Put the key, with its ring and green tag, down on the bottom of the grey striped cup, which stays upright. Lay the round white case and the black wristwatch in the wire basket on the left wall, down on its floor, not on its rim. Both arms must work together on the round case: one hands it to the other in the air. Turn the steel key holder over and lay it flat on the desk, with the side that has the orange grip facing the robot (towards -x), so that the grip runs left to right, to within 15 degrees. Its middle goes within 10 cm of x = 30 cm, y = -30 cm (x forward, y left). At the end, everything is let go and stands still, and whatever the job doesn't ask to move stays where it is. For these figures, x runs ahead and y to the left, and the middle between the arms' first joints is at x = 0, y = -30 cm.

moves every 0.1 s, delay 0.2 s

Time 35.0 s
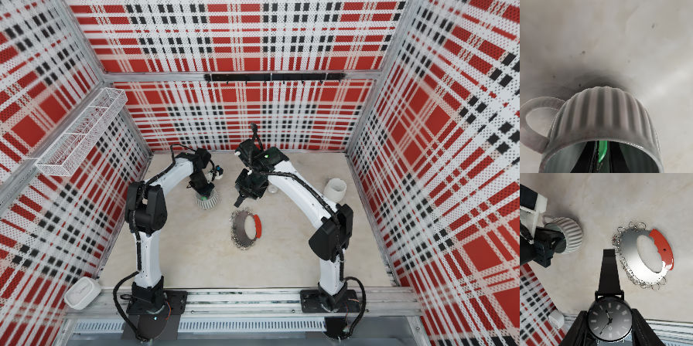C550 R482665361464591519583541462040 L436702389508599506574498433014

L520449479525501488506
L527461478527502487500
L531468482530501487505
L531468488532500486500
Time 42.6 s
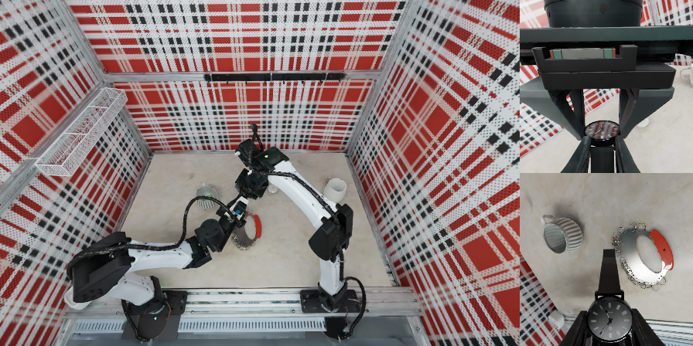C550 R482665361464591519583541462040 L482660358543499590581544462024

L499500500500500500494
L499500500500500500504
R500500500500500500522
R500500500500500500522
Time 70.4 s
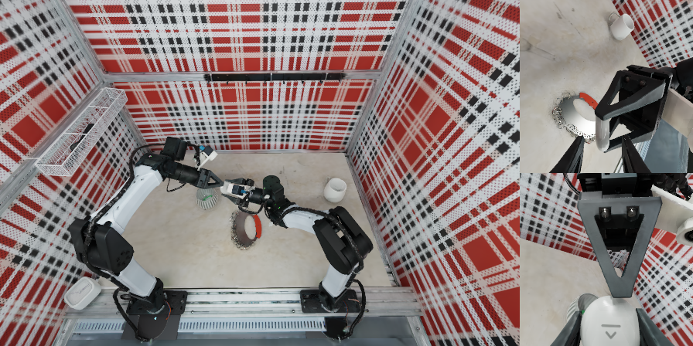C550 R463661367405501530525450583050 L463657369580559510552439440036

L501513507497497503500
L500511507497497503500
L500509507498498503500
L500509507498498502500
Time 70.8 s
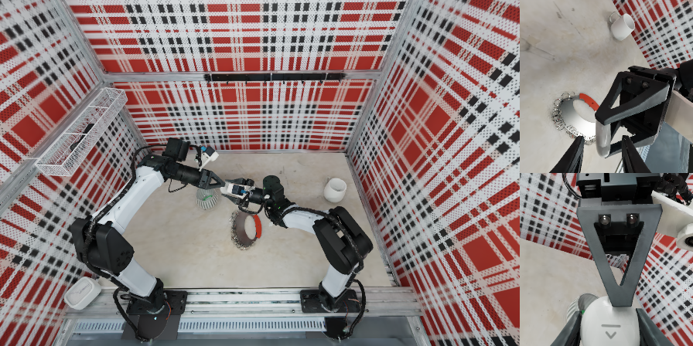C550 R463661367405501530525450583050 L464658369580559510552439440036

L500508506498498502500
L500505505
L500502503
hold
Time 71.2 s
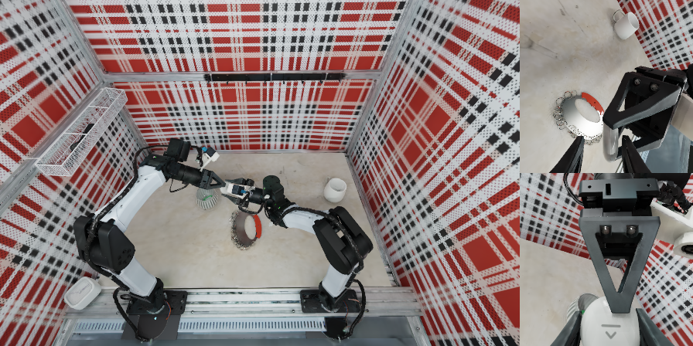C550 R463661367405501530525450583050 L463661370579561510555439443036

L500498501
L501498501
hold
hold
hold
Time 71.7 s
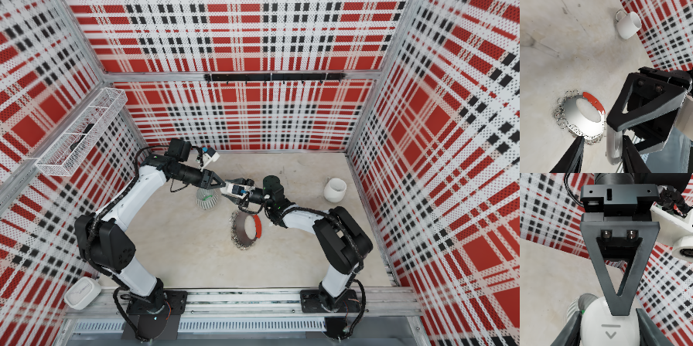C550 R463661367405501530525450583050 L464661370578561510555439443036

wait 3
L501499498
L501499498
L503498496
L503498495
L503497494
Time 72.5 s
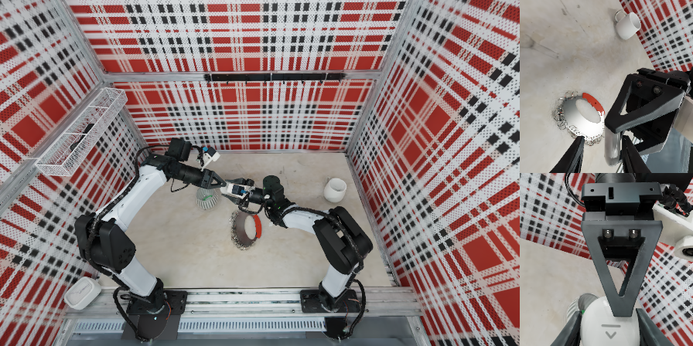C550 R463661367405501530525450583050 L464661370579561510555439443036

L502497494
L500497495501499500494
L499497495501499500494
L498497495501500500489
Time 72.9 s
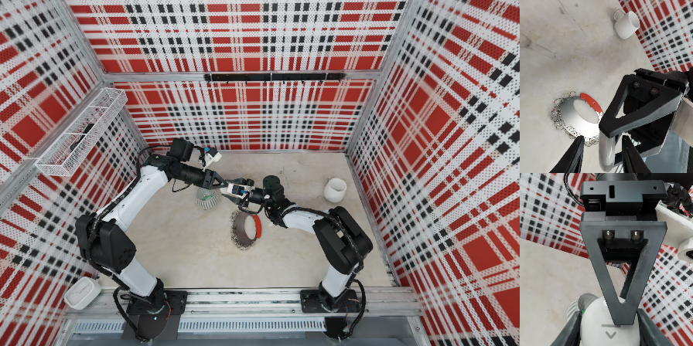C550 R463661367405501530525450583050 L466661370579561509554439443033

L498497495501500500489
L498497494501500500489
L498498494501500500489
L498499496500500500491
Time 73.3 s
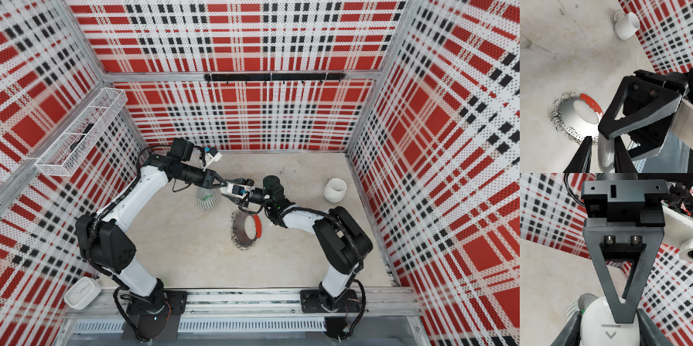C550 R463661367405501530525450583050 L466660370579561510554439442018

L499500499500500500492
L499501500500500500495
L499501499500500500495
L499501499499500500504
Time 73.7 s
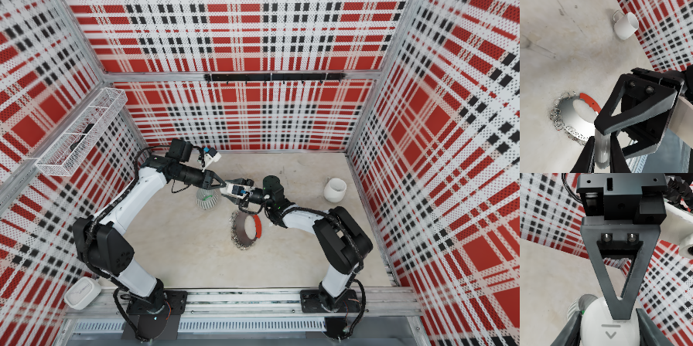C550 R463661367404501529525450583050 L465660369579561510555439442014

hold
R500500500499501500522
R500500500499501500522
R500501500499500500514
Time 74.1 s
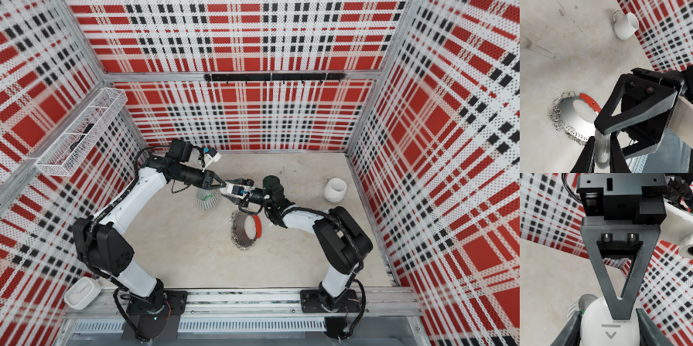C550 R463661367404501530525450583057 L465660369579561511555439442014

R501500500
hold
hold
R506500497 L496496500
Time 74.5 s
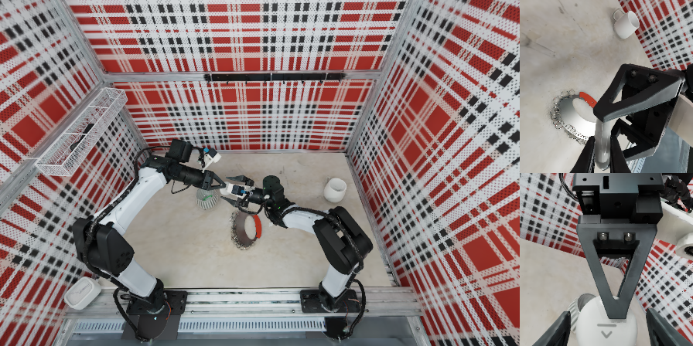C550 R463661367405501530526450583070 L465660368578561510555439443014

R512500495 L491492499
R521502493498503499500 L481483497502499501500
R527498491497505500500 L471472498504498501500
R521492491498504501500 L475472498505498501500
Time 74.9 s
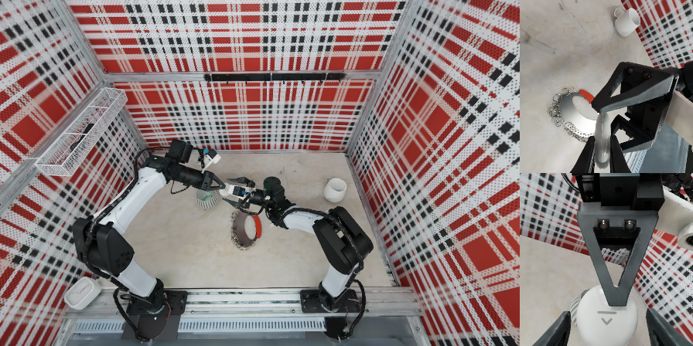C550 R466665366405504531526452584070 L463660368578562509556439444014

R516495495496507500500 L473470495507497503500
R513503498492510498500 L471472493507495505500
R512508498491511498500 L470475495507493506500
R512509498489513497496 L465473498509491508500
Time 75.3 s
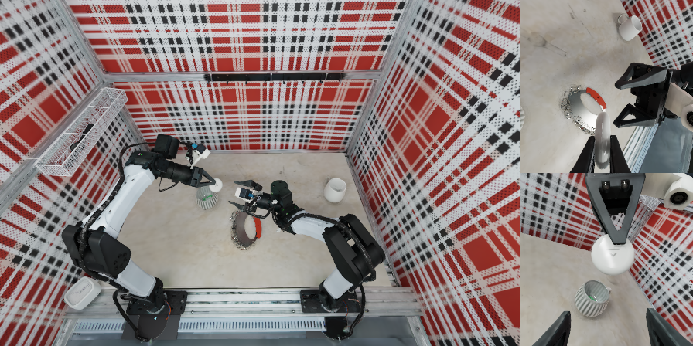C550 R472665364407507536530456585070 L455652367576563515559443443014

R509511498488514497500 L464473498509490510500
R508509498489513497500 L466477499508490509500
R509511499488514497500 L464476499509489510500
R511513500487515497500 L463477499509488511500
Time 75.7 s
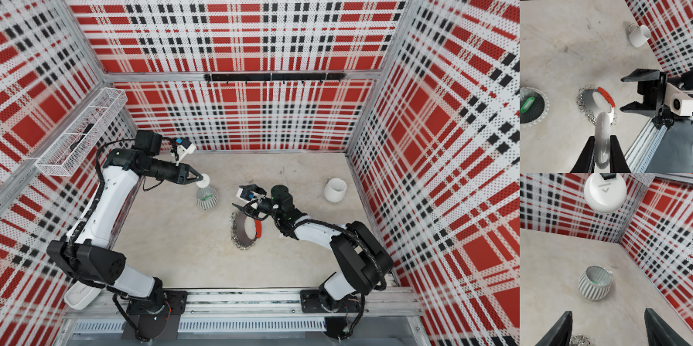C550 R474670362412515546539465585067 L444643367569566528568452445014

R510512499488514497500 L466478500509489510500
R510512499488515497500 L464476500509489511500
R511513499487516497500 L462475500509488511500
R511511499488515498500 L464477501508489511500
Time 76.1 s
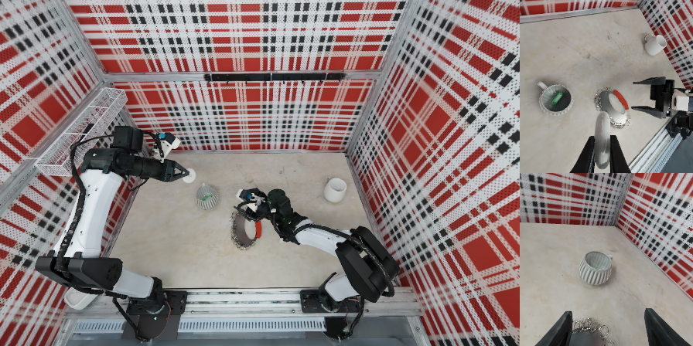C550 R477675362421527555550475583067 L433635366559569543579464450014

R512512499488515497494 L463477499509489511500
R512513499487516497494 L462476498509488511500
R510510498489514497500 L465478499508489510500
R510509498489515498500 L464475499509489511500
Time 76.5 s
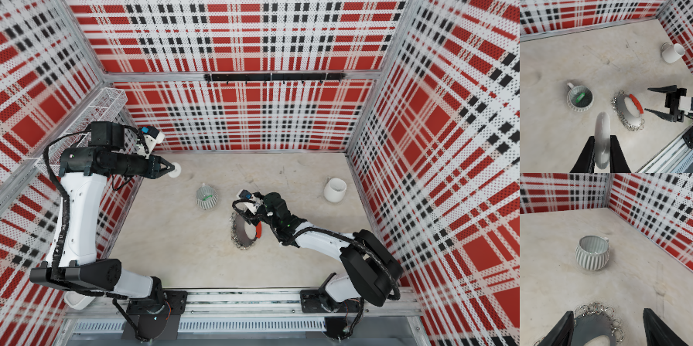C550 R480681361430537561559483579062 L423629366548570553586474456014

R510506500489516498500 L462475499510488511500
R509502501490515499500 L464478500509489511500
R508500502490515499500 L463477500509488511500
R508501502490516499500 L462474500509488511500
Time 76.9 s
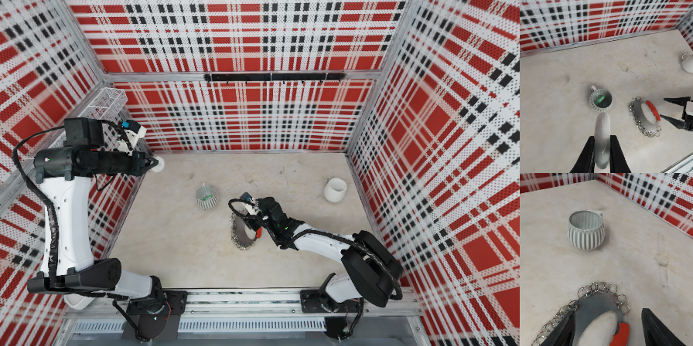C550 R483688358441550563569490572062 L412621366535568564592485465014

R507501501491514499500 L464476501508489510500
R507505500489515498495 L463477502508488511500
R508508500488515498495 L461480504507488511500
R506508500489514498500 L463483506506488510500
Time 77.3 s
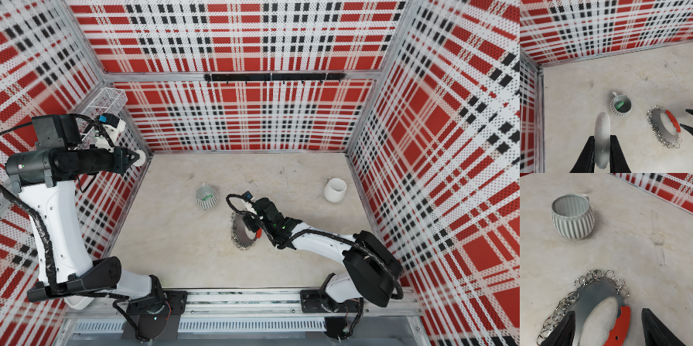C550 R486691358451558565578495563060 L402612364522563574596497474014

R507510499488515497500 L461480505507488510500
R508511499488515497500 L460478505508488511500
R506509499489514497500 L462479505507488510500
R508510499489515497500 L461478505508488510500
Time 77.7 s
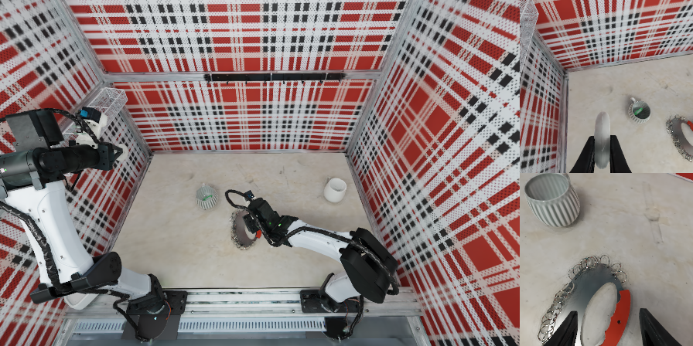C550 R488695357462568563586500552058 L392605363507559581599508486014

R508511498488515496500 L459476505509488511500
R507509498489514497500 L461478505508488510500
R508510497488514497494 L458475506509488511500
R508512497487515496494 L455474507509487511500
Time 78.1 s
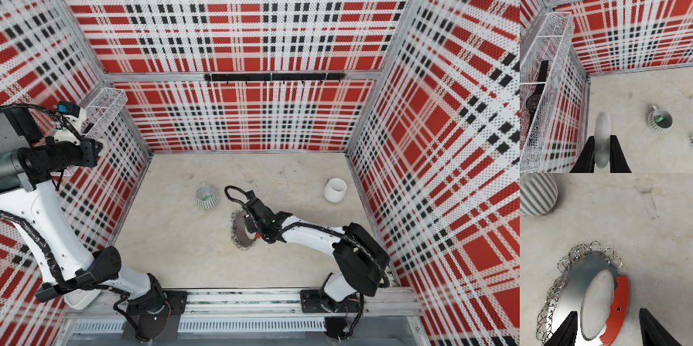C550 R491700356473577558592503539058 L381599362493553584599516498014

R507510498489514496500 L457478507508487510500
R508511497488514496500 L455484506506487510500
R510511496488514496500 L453490505504486510500
R509510497489514496500 L451491505503486510500
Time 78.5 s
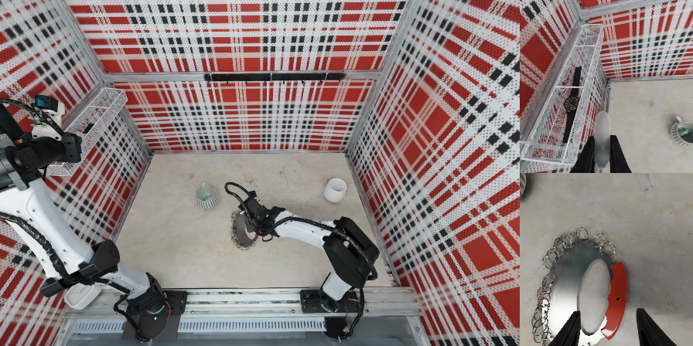C550 R493704354483585550596504526052 L371594362480547586597523510014

R508509497490512496500 L454495506502487508500
R507508497491510497500 L459497507501488507500
R506505498492509498500 L464496505502490507500
R505504499493507498500 L469497505501491506500
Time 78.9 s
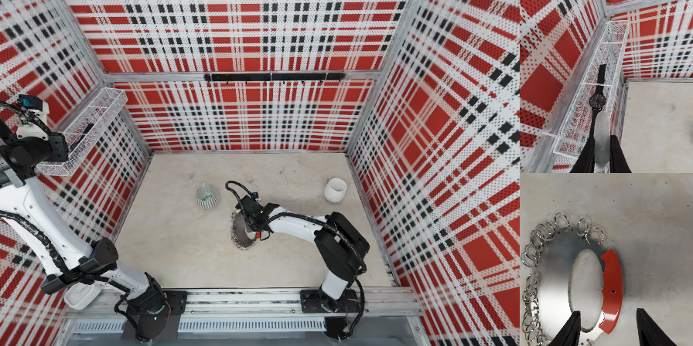C550 R495708352492590543599502514052 L359594361467546582593529521014

R503502500495506499500 L472497505501492506500
R502502500496505499500 L476493504502493506500
R502501500496504499500 L477494505502494505500
R501500501496503499500 L477496505502494504500
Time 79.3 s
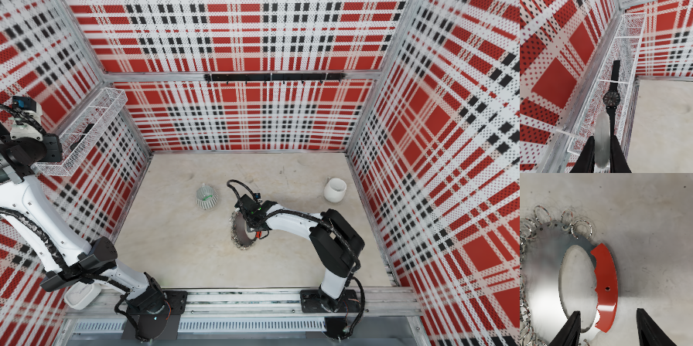C550 R496710352496592538600501508052 L354595361461546580591532526014

R501500501496503499500 L477496505502494504500
R501500501497503499500 L478495505502494505500
R501500501497502499500 L481496505502495504500
L483497506502496503500
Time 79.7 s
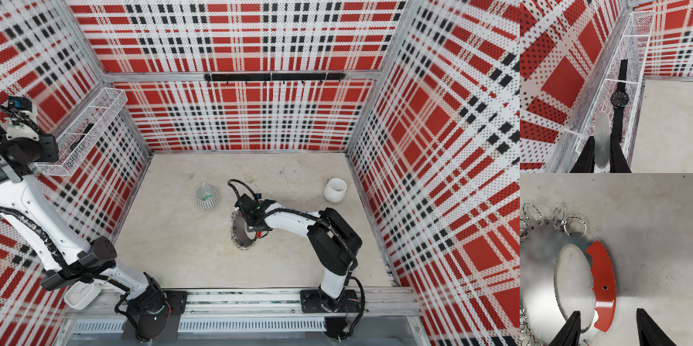C550 R496711351498594535600501504052 L351595360458546578590533529014

R500498502 L485496506502496503500
R499497502 L487495505502497503500
R499497502 L487495506502497503500
R500498502 L488495506502497503500
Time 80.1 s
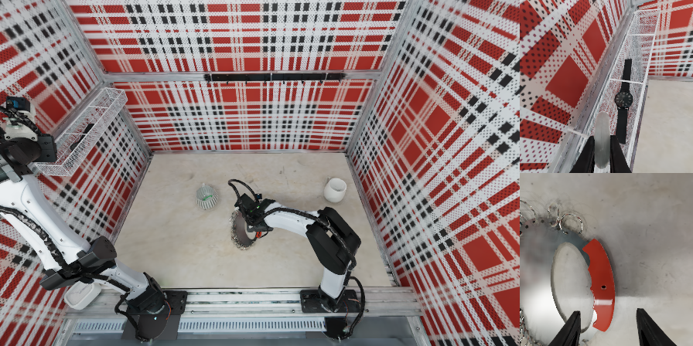C550 R497711351499594534600500503052 L350595360457546578589534530014

L490495505502497503500
L493494502502498502500
L497495500
L499497499
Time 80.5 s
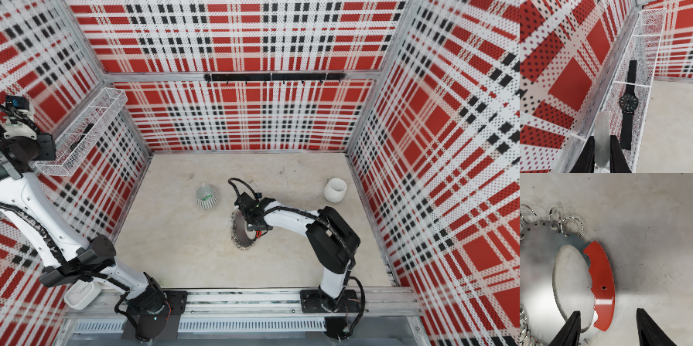C550 R497711352499594533600500503052 L347594362454544577588535532014

hold
hold
hold
hold
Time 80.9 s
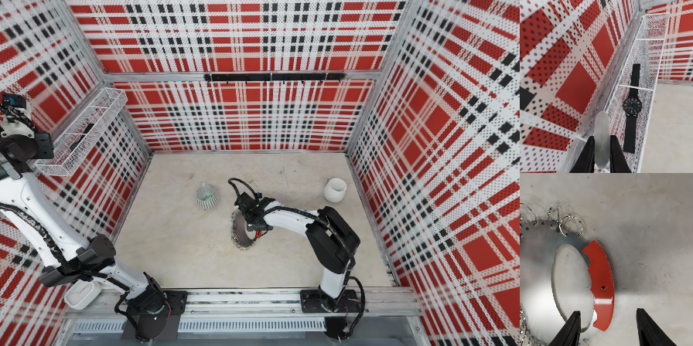C550 R497711352499594533600500503052 L346594362453543577587536533014

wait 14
R499502501 L500504502499500500500
R498505501 L499508504497499499500
R497511502 L497516507494497498500
R497516502500499500500 L495520509493495497500
R499514501 L494519509493495497500
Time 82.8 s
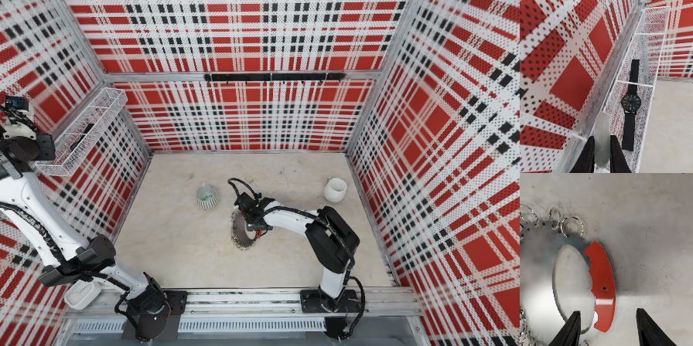C550 R496712352499594534600500503052 L346596362454546576588535533014

R501514500500499500494 L491523509493495496500
R503515498499499499494 L491524508493495496500
R504516497 L492522507494496497500
R504515496 L494516506495497498500
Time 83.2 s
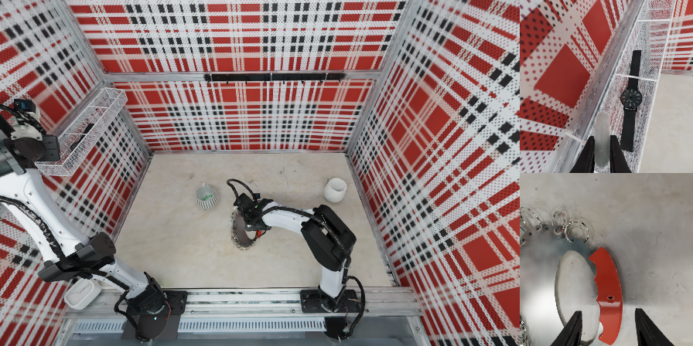C550 R495714353497594535600501504047 L344602363453552571588534533014

R505513496 L494512505497498498500
R505512496 L495510505
R505513496 L495512505498498499500
R505513495 L496510505498499499500
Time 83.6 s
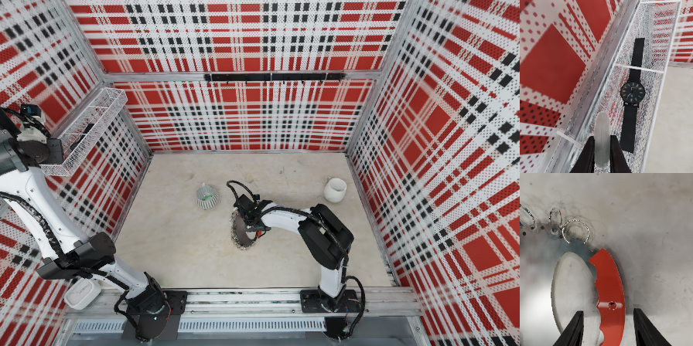C550 R494716354497594535600501504047 L343607364453557568588534532014

R505512495 L497499502
R506511495 L496497502
R506511495 L497499503501499501500
R506511495 L498498502
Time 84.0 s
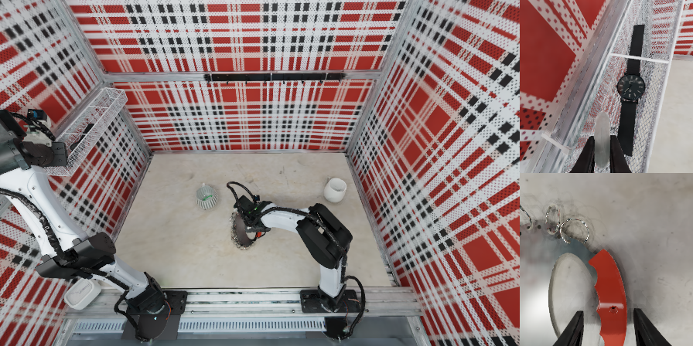C550 R494718354497594535600501505047 L343612365455561566589532531014

R506510495 L499494502502499502500
R506509495 L499494502
R506508495 L498494502
R506508495 L498494502
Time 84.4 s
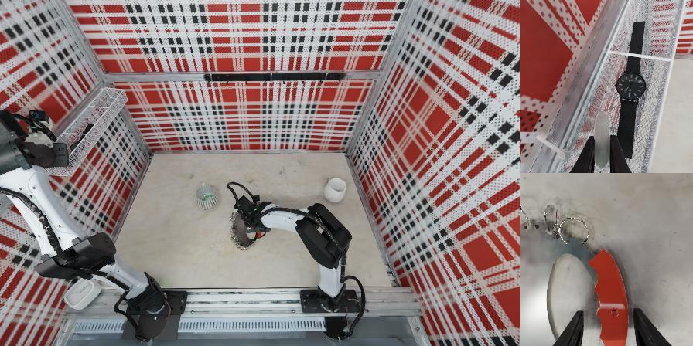C550 R494719354497594535600502505047 L342613365455562565590532531014

R506506495 L498494502
R503504497 L499494502
R503502498 L499495501
R503502498 L499496500
